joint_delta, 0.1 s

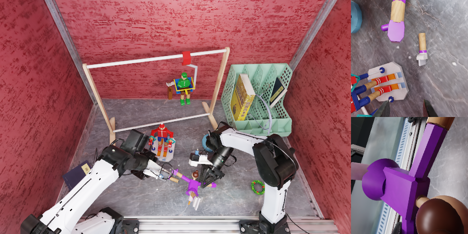R joints 31 113 73 -83 -56 -76, 153 -55 117, -67 55 -49, 69 22 -69, 14. L joints -28 62 54 -56 16 90, 202 144 177, 24 -45 -86, -79 42 -44, 36. Camera -119 73 890, 63 -1 -77, 0 -100 2

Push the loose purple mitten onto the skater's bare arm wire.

R526408459548573490486 L567515522392497476501
